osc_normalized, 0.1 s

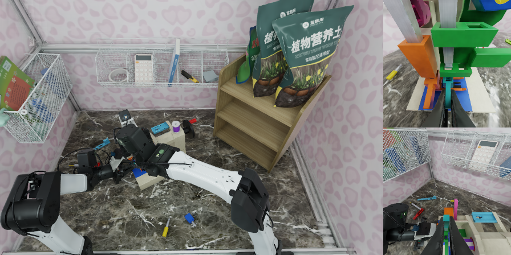R 357 160 283, 81 46 -38, 49 -87 0, 10. L 350 192 75, 47 -80 -37, -86 -50 -1, 8. Camera -122 -55 879, 64 0 -77, -1 -100 -1

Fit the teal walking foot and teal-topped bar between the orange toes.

[-0.001, -0.001, -0.012, 0.000, 0.000, 0.000, 1.00, 0.000, 0.000, 0.000, 0.000, 0.000, 0.000, 1.00]
